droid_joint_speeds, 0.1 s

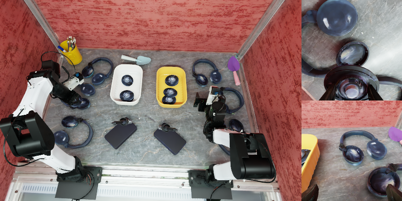R joints 2 91 22 49 3 2, 394 -303 96, 94 -3 -34, -3 -100 1, 90. L joints 15 101 81 -63 6 45, 342 373 108, 13 -8 -99, -51 -86 0, 44. Camera -26 -18 901, 43 0 -90, 3 -100 1

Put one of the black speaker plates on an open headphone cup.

[0.00, 0.00, 0.00, 0.00, 0.00, 0.00, 0.00, -0.04, 0.32, -0.07, 0.26, 0.00, -0.05, 0.72]
